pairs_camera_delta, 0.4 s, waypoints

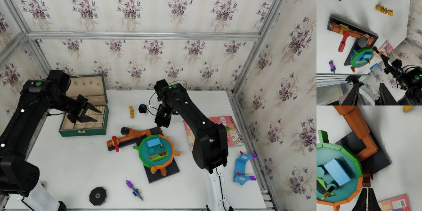R 5 90 881, -25 59 77, 22 -74 64, 1. L -253 41 751, 61 36 71, 46 -89 5, 31. Camera 867, 2 -65 -76

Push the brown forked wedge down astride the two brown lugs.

R: position x=+5 y=+8 z=+7 rotation rx=-0.6 ry=+4.3 rz=-0.3 grip=+1 | L: position x=+0 y=+0 z=+0 grip=-1
